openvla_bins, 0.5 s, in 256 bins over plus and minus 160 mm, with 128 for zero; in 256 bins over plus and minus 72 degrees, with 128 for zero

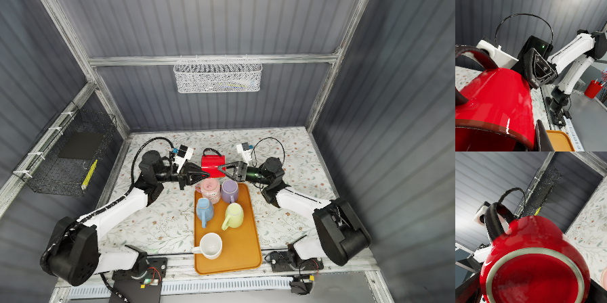R -21 67 719, -99 -17 3, 0 17 98, 90. L -76 81 690, 100 0 0, 0 56 -83, 6. Camera 874, -1 -64 -77

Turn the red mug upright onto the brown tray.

197 104 161 124 156 146 255 101 89 66 121 121 124 0
